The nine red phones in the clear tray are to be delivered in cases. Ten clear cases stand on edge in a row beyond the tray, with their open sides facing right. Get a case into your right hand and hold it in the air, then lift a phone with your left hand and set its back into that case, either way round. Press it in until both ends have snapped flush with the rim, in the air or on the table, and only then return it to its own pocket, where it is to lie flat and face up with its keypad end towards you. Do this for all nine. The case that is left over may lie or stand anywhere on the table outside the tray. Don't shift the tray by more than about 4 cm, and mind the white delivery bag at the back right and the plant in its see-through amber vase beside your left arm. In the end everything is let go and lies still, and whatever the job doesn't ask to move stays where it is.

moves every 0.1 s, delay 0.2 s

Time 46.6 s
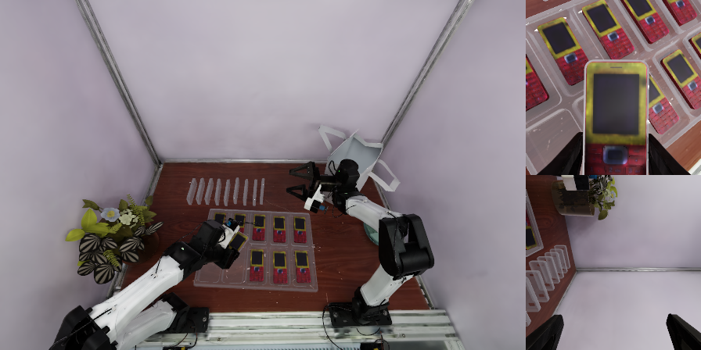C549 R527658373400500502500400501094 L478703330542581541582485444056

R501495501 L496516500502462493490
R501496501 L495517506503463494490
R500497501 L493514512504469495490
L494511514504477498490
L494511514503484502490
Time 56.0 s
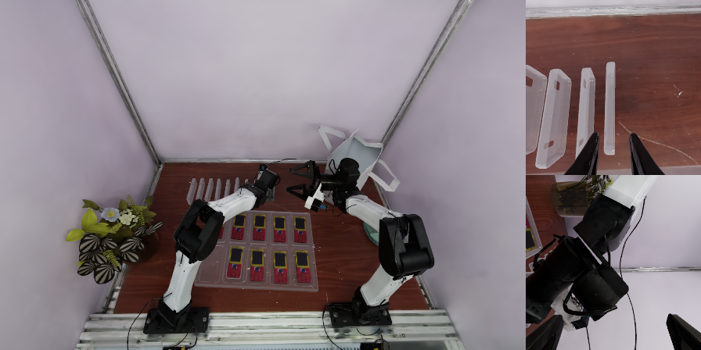C549 R527657373400500502500400502094 L505706402508572568600497491028

hold
hold
hold
hold
L499509499498500502495
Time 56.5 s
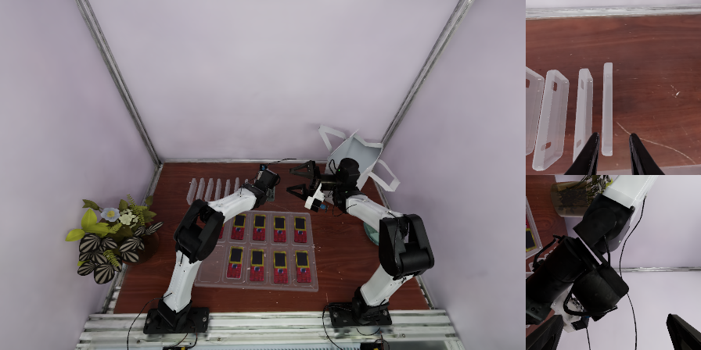C549 R527657373400500502500400502094 L505706402510572568599496490028

L498517498497500503495
L497523498496500504500
L497518498497500503500
L497514498497499503500
L497511499
L497512499498499502500
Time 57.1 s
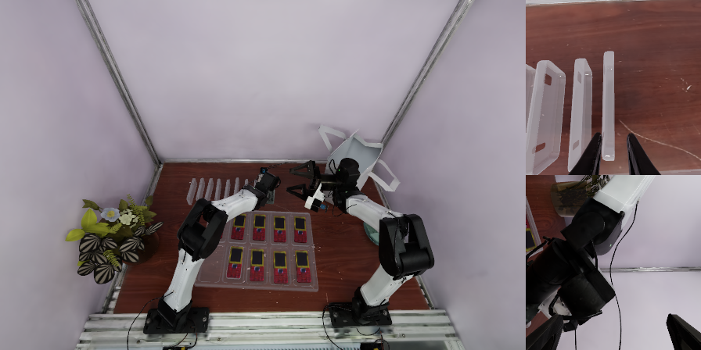C549 R527657373400500502500400502094 L505711401508575566599499490024

L497512499498499502500
L496515498497499502500
L496517498497499503500
L496520498497499503500
L496521498496499503500
L496521498496499503500
L496520498496499503500
L496520498496499503500
L496520498496499503500
L496520498496499503500
L495520498496499503500
L496520498496499503500
L496520498496499503500
L496520498496499503500
L496520498496499503500
L496520498496499503500
L496520498496499503500
L496520498496499503500
L500500500500500500500
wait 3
L499494502501499500500
L498488503502499499500
L498488503
L498488503
L498488503
L498488503
L498488503
L498488503
L498489502
L498489502
L499490501
L501491500
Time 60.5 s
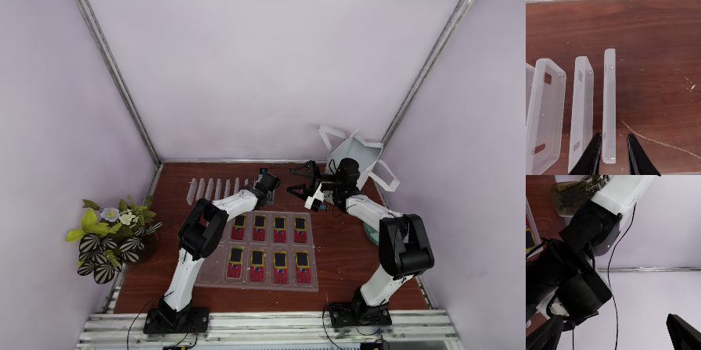C549 R527657373400500502500400502094 L504712402507575565600499490024

L502493500
L502497499
hold
L501501498
hold
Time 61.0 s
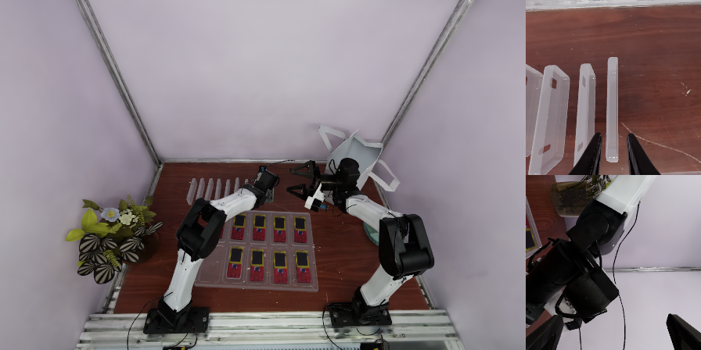C549 R527657373400500502500400502094 L504710402508574567600498491024

hold
L500508499499500501505
L500514499498500502505
L499518498497500502500
L500519498497500502500
L499522498496500503500
L499525498496500503500
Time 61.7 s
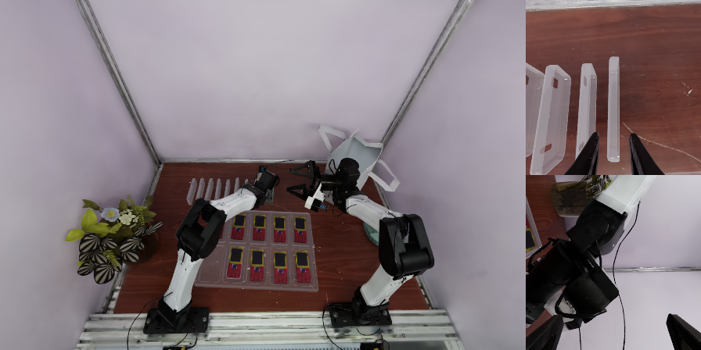C549 R527657373400500502500400502094 L504710402507574567600499491028

L499528498495500503500
L499530498495500503500
L499533497495500504500
L499533497495500504500
L499530497495500503500
L499528498496500503500
L499526498496500503500
L499525498496500503500
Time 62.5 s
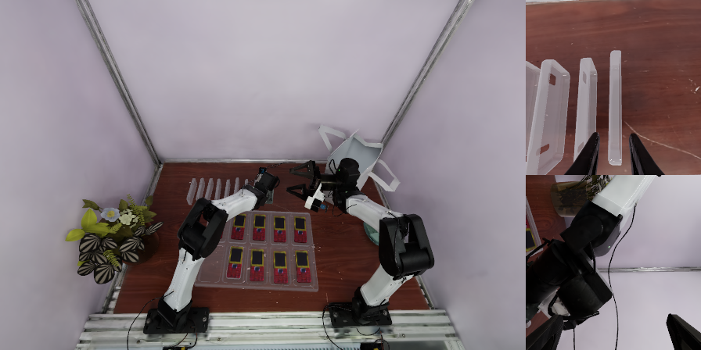C549 R527657373400500502500400502094 L503712402506575565600500491028

L499525498496500503500
L499525498496500502500
L499521498497500502500
L500512499
L501505499
hold
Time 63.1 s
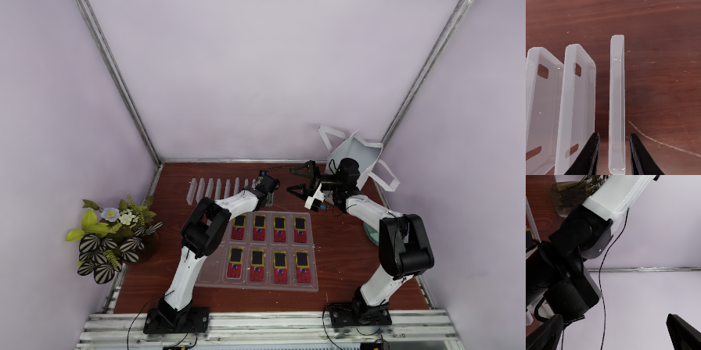C549 R527657373400500502500400502094 L503718402504578563600502491028

hold
hold
L500500500500500500481
L500501499499500500481
L500501499499500500490
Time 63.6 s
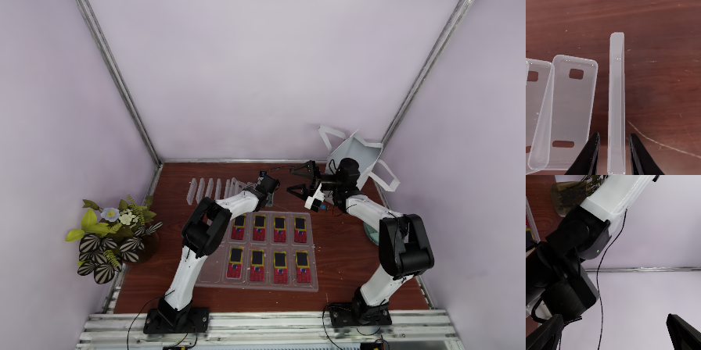C549 R527657373400500502500400502094 L503718402504577563600502491023

hold
hold
hold
L500486500502500498505
L501471500505500496500
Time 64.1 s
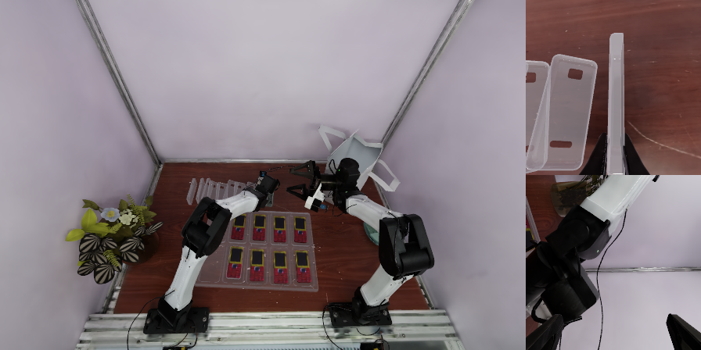C549 R527657373400500502500400502094 L503718402504577563600502491012

L501456501507500495500
L501455501507500495500
L501443502510500493500
L500439500511500492500
L498441499511500492500
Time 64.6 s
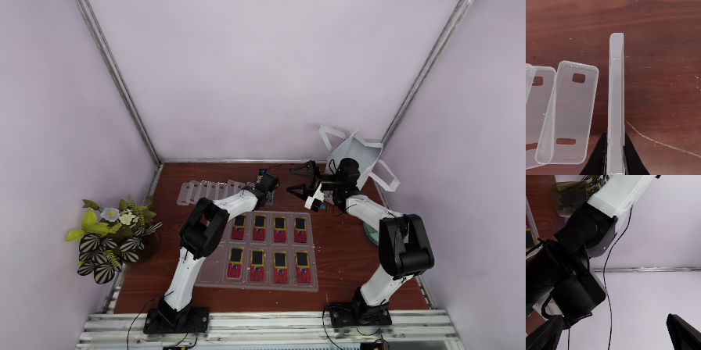C549 R527657373400500502500400502094 L503713402506575565600500491012

L492448492509508494500
L485456486506516496500
L480466477504524499500
L475470477503527499500
L475473475504530499500
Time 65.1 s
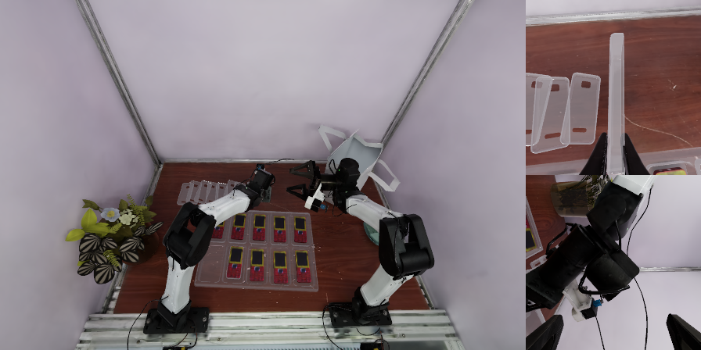C549 R527657373400500501500400502094 L500701397514572568599497483012

L479474473504532499500
L481475471504533500500
L482476470504534500500
L481479466504534501500
L479483463502535501500
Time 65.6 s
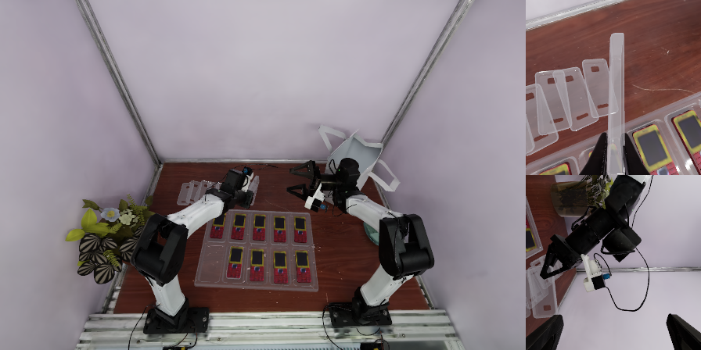C549 R527657373400500501500400502094 L487696388533573560589497455012

L479485460501535501500
L479486459501535501500
R492512500500499500500 L482488459501533501500
R483525501500497500500 L485489461500530500500
R477536502500496500500 L488489463500528500500
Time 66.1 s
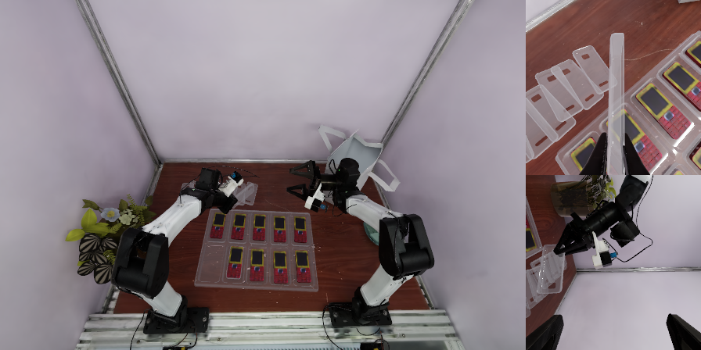C549 R527657373400500501500400502094 L476692379548575546569500427012

R472548501498495499500 L488486465501526499500
R472551499498496499500 L488481468502526498500
R474547497499497499500 L487479470503525498500
R474546495500497499500 L487479470503525497500
R475546493500497500500 L487482468501525497500
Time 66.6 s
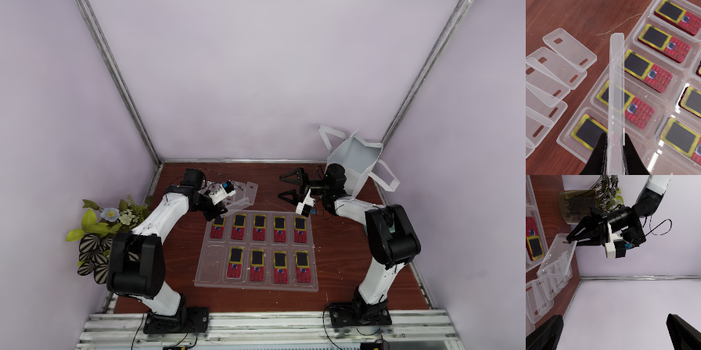C549 R519668373400500495500400502094 L468693369556578528546499411012

R475547491500497500500 L487484468500524497500
R474546488500497500500 L494488474499518497500
R473543486500497499500 L501491480499512496500
R472540486500496500500 L505492485499508495500
R467531487500496500500 L506491491499505494500
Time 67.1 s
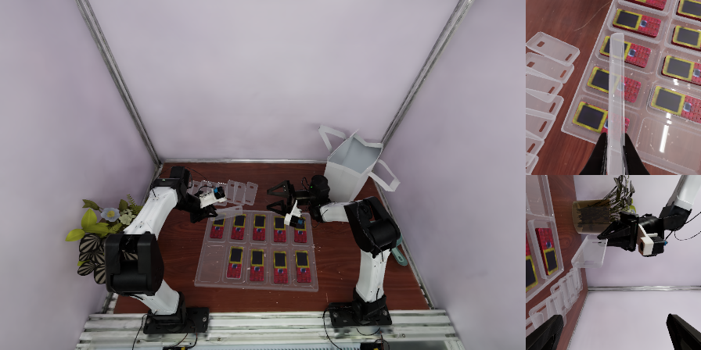C549 R509684369401501488499400502094 L461690362559579516525501403012

R462523489500496500500 L506491493500503494500
R460512492501497500500 L505491495500502494500
R470506497 L504491497500501495500
R476508498499500500500 L503493498500500497500
R479512499497500499500 L502495499
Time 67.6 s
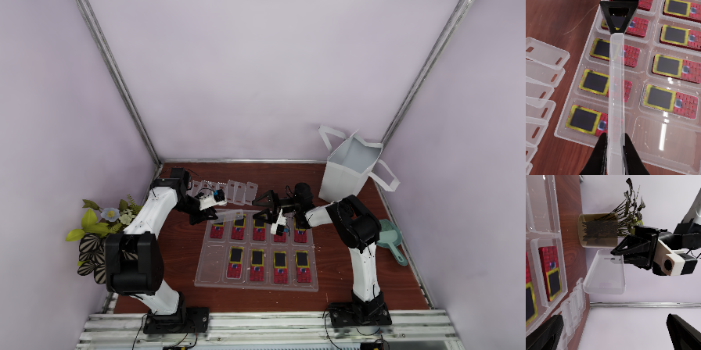C549 R495690363402500480500400500094 L463689359562578512520500402012

R478513498497500499500 L501497499
R479511497496499498500 L500498499
R483511497496500498500 L500498500
R486512499495500498500
R488514499495500498500
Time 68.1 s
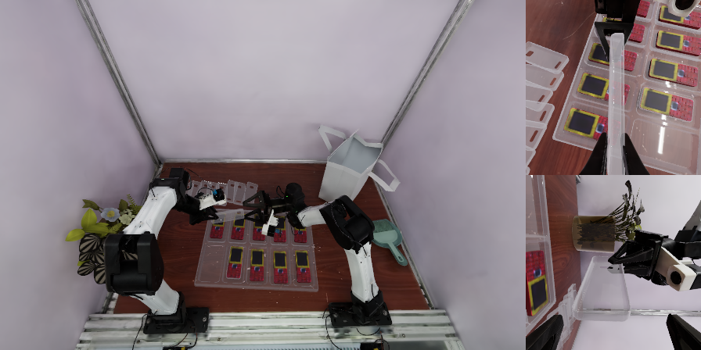C549 R488689361402499478502400497094 L463688359563576511519499402012

R488515499495500497500
R487514498495500497500
R488513498495500497500
R490514499496500498500
R493515500496501497500
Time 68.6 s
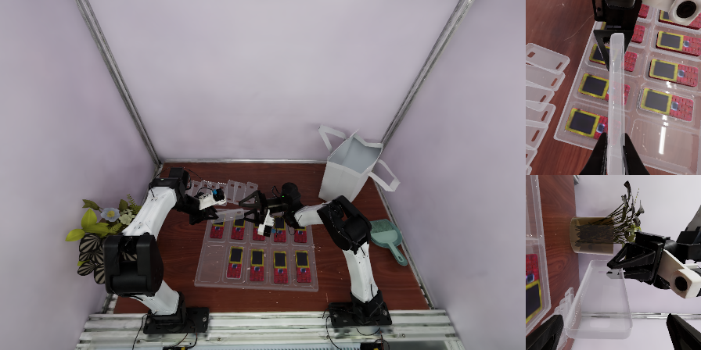C549 R484688360403499477502400497094 L463687359563576512519500402012

R495516501495501497500
R496515501496501497500
R496514500496501498500
R496514500496501498500
R497512500497500498500
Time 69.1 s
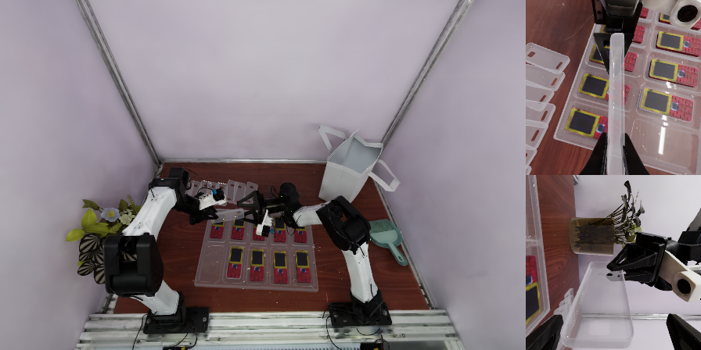C549 R483688360403499477502400498094 L463687359563576512520499402012

R498507500
R499502500
hold
hold
hold
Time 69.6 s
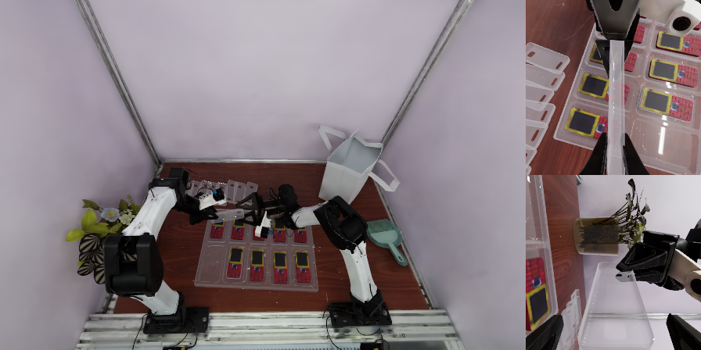C549 R482692360403500478500400500094 L463687359563576512520499402012

R500501500499500500460
R500501500499500500460
R500501500500500500460
R500499500500500500460
R500499500500500500460
R500499500500500500460
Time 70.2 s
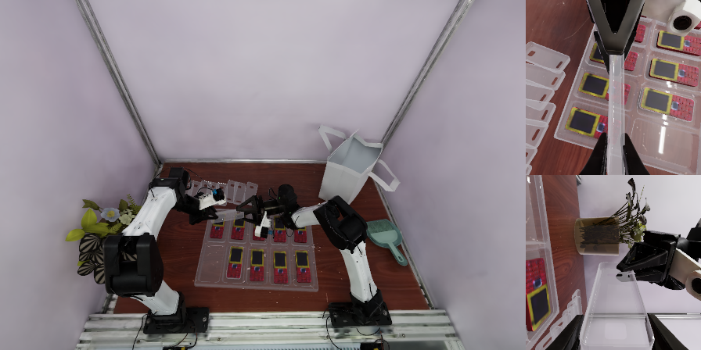C549 R482692360403500478499400501055 L463687359563577512520500402012

R500499500500500500460
L500500500500501500540
L500500500500501500540
L500500500500501500533
L500500500500500500511
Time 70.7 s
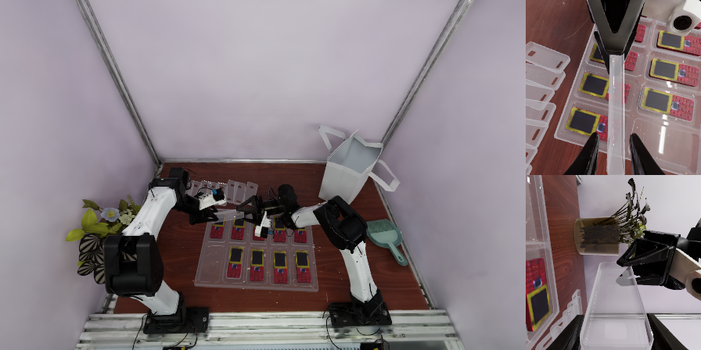C549 R482692360403500478499400502054 L463687359563577512520500402040

L500500500500500500506
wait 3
R515499503
R529499507499501500490
R542499510
R551496512496503500490
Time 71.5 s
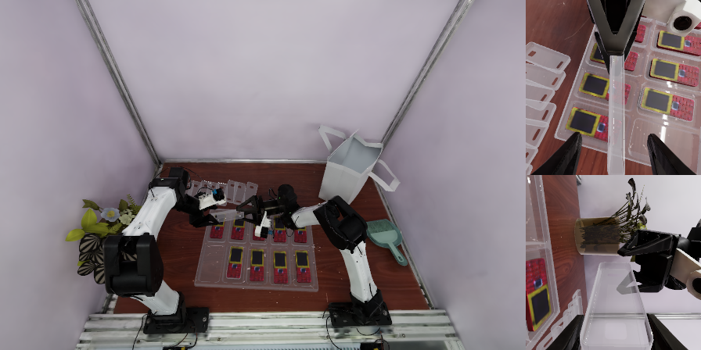C549 R483692360403501478499400502054 L463687359563577512520500402062

R552488510495504500490
R550484506494504500490
R548483502492504500490 L507504494499494499500
R548486502489505500490 L514507488497488499500
R544489500489505499490 L516509484497485499500
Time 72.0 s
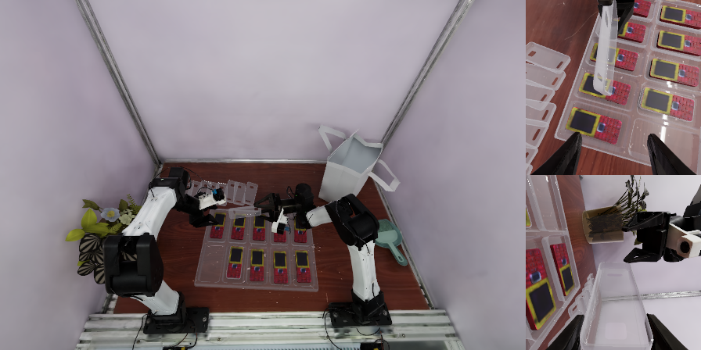C549 R500695366401502485496401513054 L463687359563577513520500402062

R536487500485504499490 L521509483497480499500
R529483499482503499490 L522511485496475499500
R520482499478502499490 L524514485495471499500
R516483499474501499490 L524514487495468499500
R513484499472501499490 L523514490496466499500
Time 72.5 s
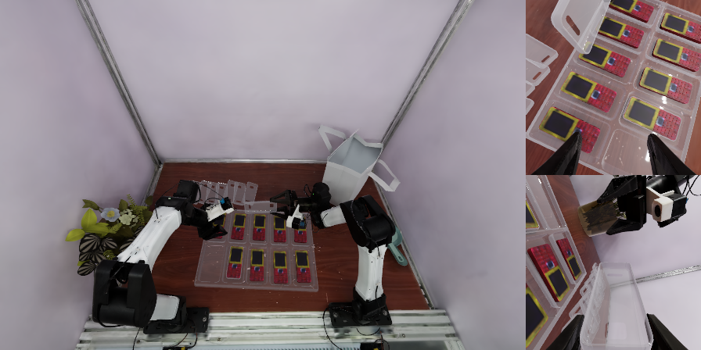C549 R514691369400502493496405530054 L471691349560577519536495407062

R512485500471501499490 L523513491497464498500
R512483500472501499490 L522513493497463498500
R512481501472501499490 L521512494497462498500
R512480501472502499490 L520512495498461498500
R512479502473502499490 L519512494498461497500
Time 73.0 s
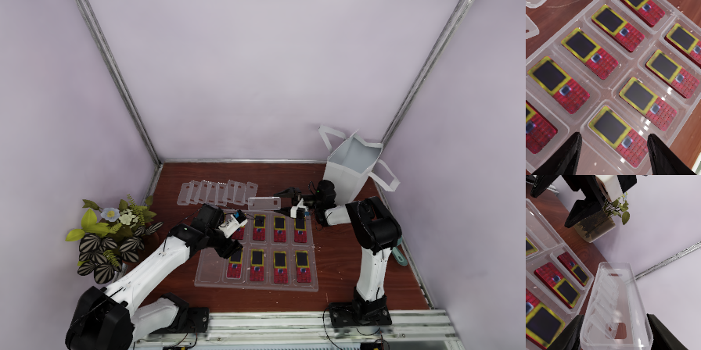C549 R517687369400502495495420560054 L483698338551580530562490422062

R512479502473502499490 L518512494499460497500
R512479503473502500490 L517511494499460497500
R512479503473501500490 L518514494499459497500
R512479502473501500490 L518514493499459497500
R512478501473501500490 L517512497501460496500
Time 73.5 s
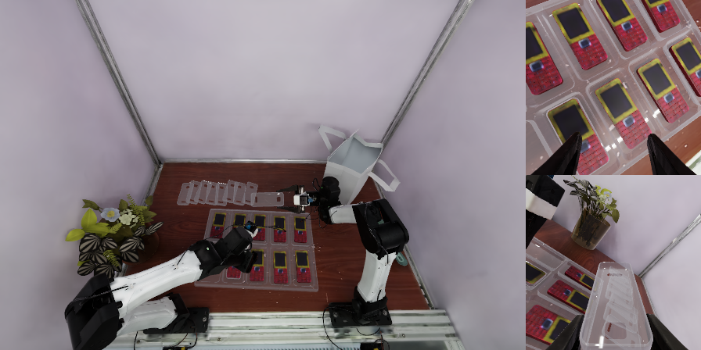C549 R520681370400502497496445583054 L494704328538584540584487448062

R512477500474501500490 L514511501501461495500
R510481500481501500490 L504509505502469496500
R509484500485501500490 L497512508502477500500
R508486499487501500490 L494513509503483502500
R508486499489501500490 L496515508502488504500
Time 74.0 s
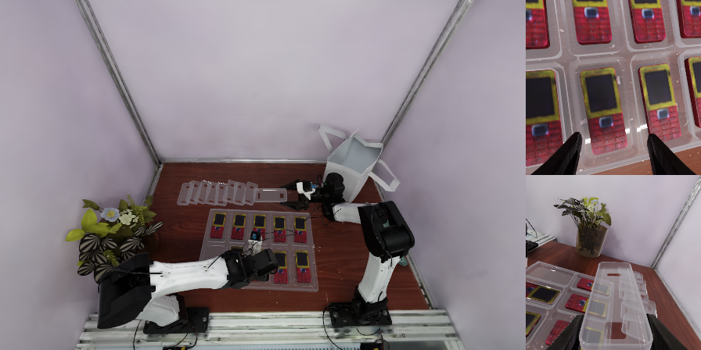C549 R522675371400503498498473596054 L501710322522586547597485482062

R508485499492501501490 L497514506502491505500
R508485499494500501490 L498511506503493504500
R507486499495500501490 L498508506503494503500
R507486499 L497506505503495503500
R508484499496500501490 L498503506504496502500
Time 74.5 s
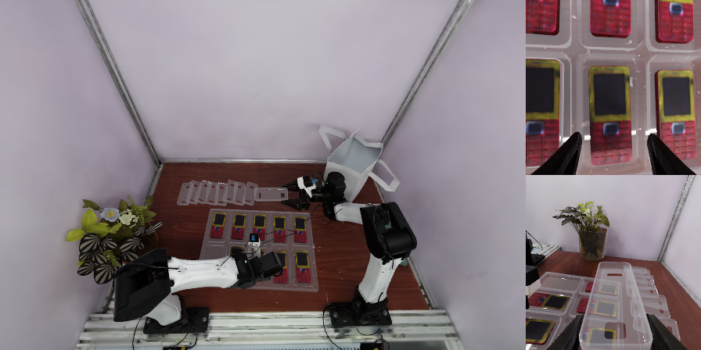C549 R523674371400503499498488599054 L500716323513587547599488493062

R509481499493501501490 L498501506504497502500
R510479500490501501490 L498500506504498502500
R509481499492501501490 L498500505504498502500
R507484499496500501490 L498500505504498502500
R506488498 L498500504503498501500
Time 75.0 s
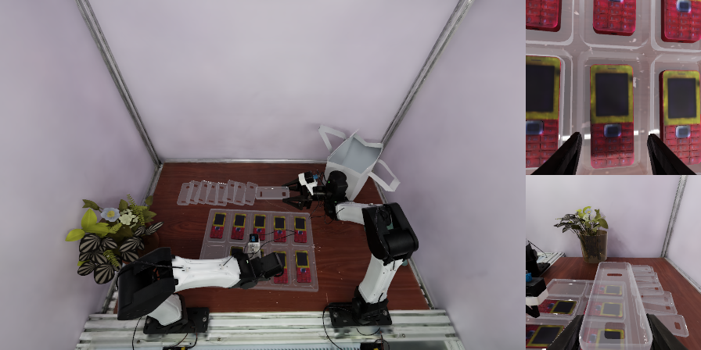C549 R524672372400503499499500600054 L500717323512588547599489495062

R505489498 L499500503
R506489498 L500500502
R506489498
R505490499503500500490
R503492499
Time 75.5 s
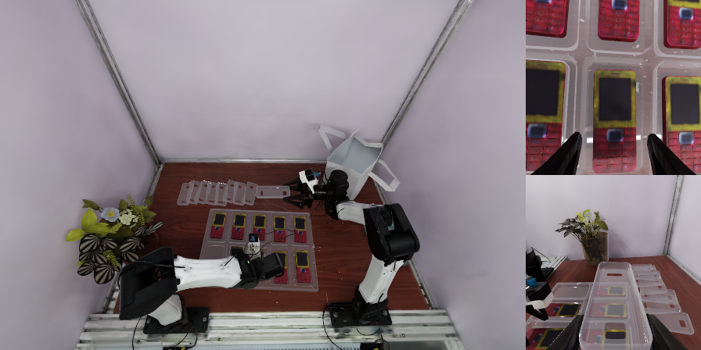C549 R525670372400503499499505600054 L499717324509586550600491497062

R501496499
hold
R500503500
R500503500
R500502500
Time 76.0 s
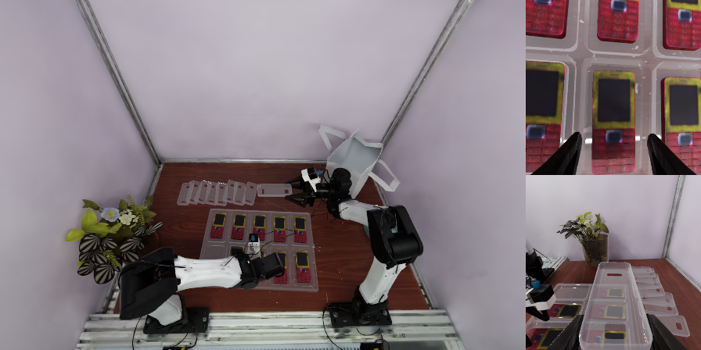C549 R526667371400502499499503600054 L500717324510586550600491497062

hold
hold
hold
L501507499499500503500
L502514499498500506500
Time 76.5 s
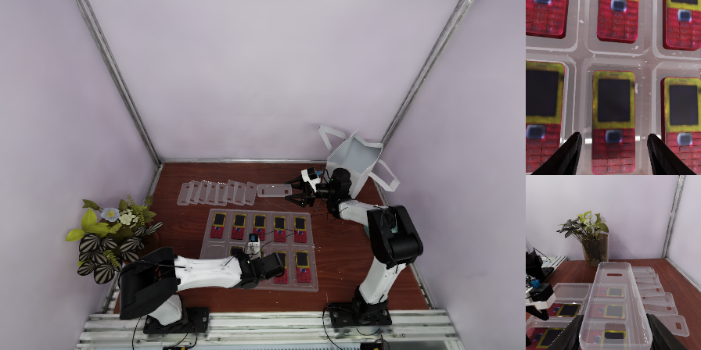C549 R526668371400503499499502600054 L500717324510586550599490497062

L502519500498500508500
L501519501498500507500
L500513501498500505500
L501509501499500504500
L501506501499500503500
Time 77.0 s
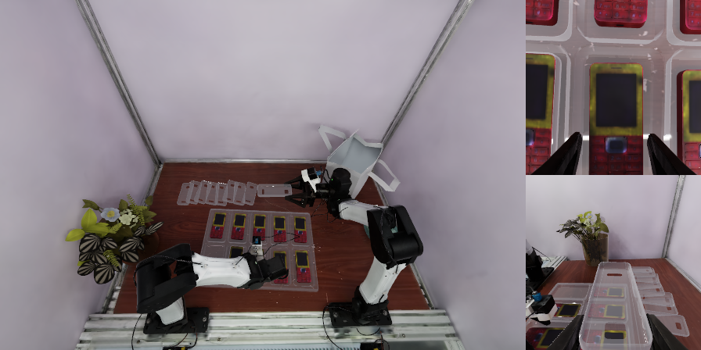C549 R526668371400503499499502600054 L500724323503588547600499497062

L499507501499500503500
L498505500499500503490
L498504500499500503490
L497504500499500503460
L495504499499500503460
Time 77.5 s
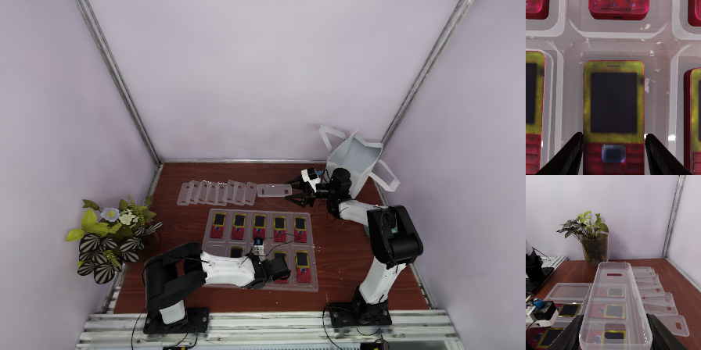C549 R526668371400503499499502600054 L501726324501589546600501497055

L495504499499500503460
L495504499499500503460
L495504499499500503460
L494489499501500497490
L494474499503500491490
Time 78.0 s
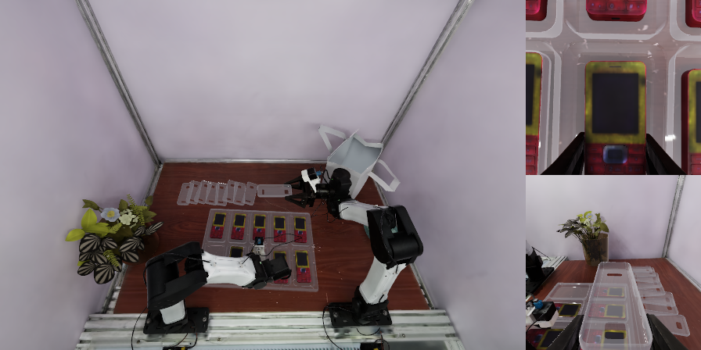C549 R526668371400503499499502600054 L501726324500589546600501497052

L494464498504500488490
L499452500506502484490
L503448501506505484490
L500459500504505488490
L497461501503513495490
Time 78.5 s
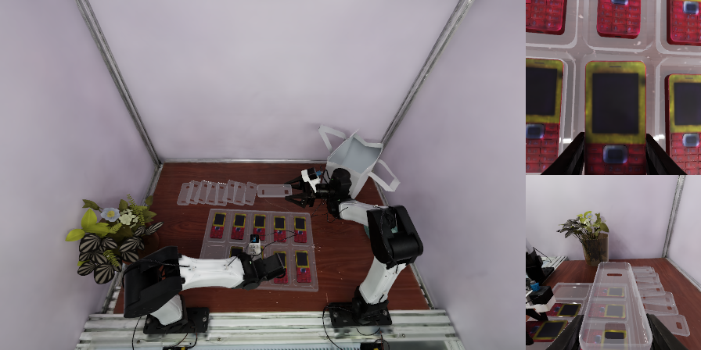C549 R526668371400503499499502600054 L500716324510586550600491496052

L494463502502520500490
L488462511502525502490
L485460519502528501490
L485461524502530501490
L486463524503533501490
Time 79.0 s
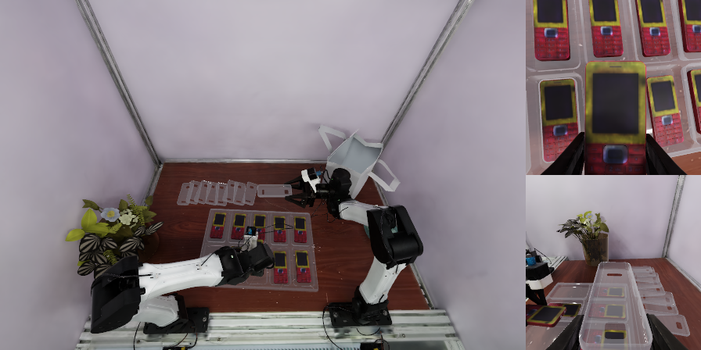C549 R526668371400503499499502600054 L496704326521585549597488481052

L488463522503535500490
L488463521504536500490
L489461521505537499490
L490460520505538498490
R495514498 L492464517505535498490
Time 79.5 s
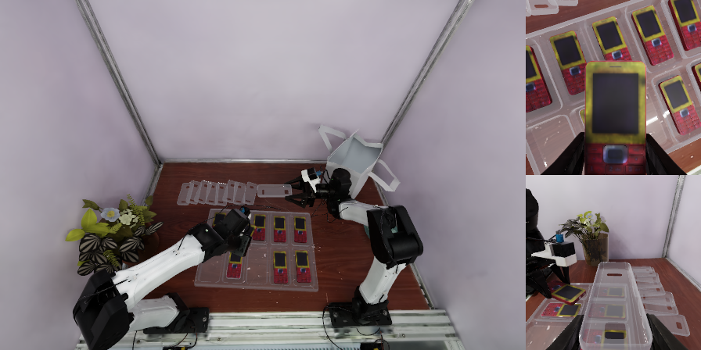C549 R526668371400503499499502600054 L485695339529587540588492454052

R490528496500498500490 L495470513504532498490
R486541495500497500490 L496474509504530498490
R487537498 L500478505504524497490
R483536494500496500490 L498476507505522497490
R480532492503496500490 L497475509505522497490
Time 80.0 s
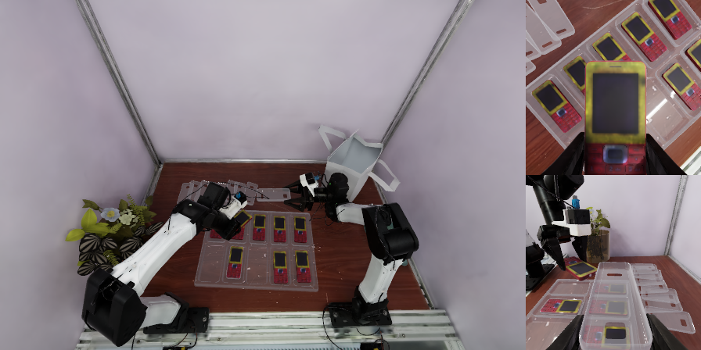C549 R524675370400503498498503600054 L479686348538588530570493429052

R476537489503495500490 L493472514505522497490
R481532492501496500490 L497476510505518496490
R474522493502495501490 L497477507504519496490
R466513495503495501490 L496476507504520496490
R455509494503493501490 L493472513504521496490
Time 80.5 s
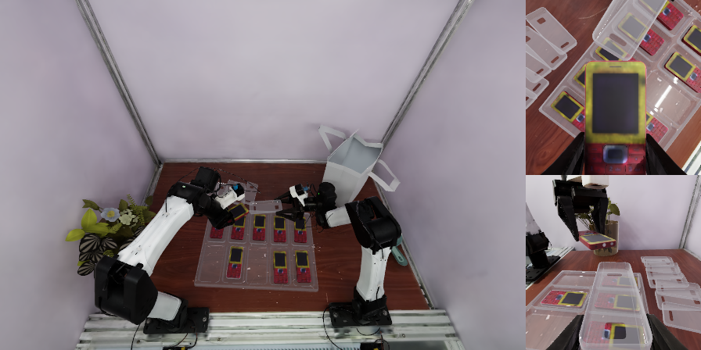C549 R518687366400503491491504600054 L475681354541588522555495417052

R463507498502495501490 L496476509505517496490
R465506498501496501490 L498482504504518496490
R464507497500496501490 L498487500503519496490
R458506496499496501490 L497487505504519496490
R463506495499496500490 L498487504504516495490
